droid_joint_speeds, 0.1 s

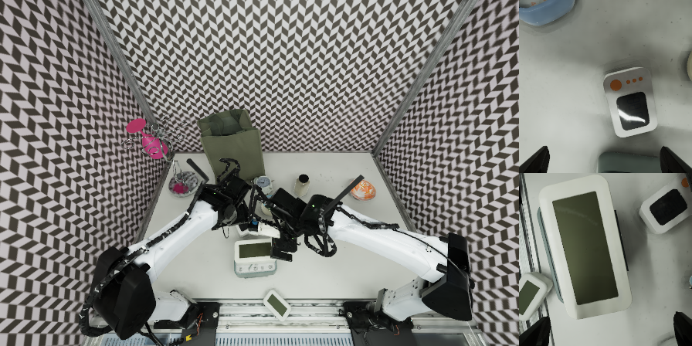R joints 57 94 82 -58 -9 -27, 184 23 170, 5 36 -93, 99 -10 2, 92. L joints -32 84 64 -55 -11 -43, 280 176 129, 31 4 -95, 23 -97 3, 83. Camera -42 65 794, 63 1 -78, 0 -100 -1

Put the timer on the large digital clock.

[-0.22, -0.29, -0.30, 0.11, 0.02, 0.12, 0.00, -0.11, 0.41, 0.23, -0.04, 0.05, -0.36, 0.11]
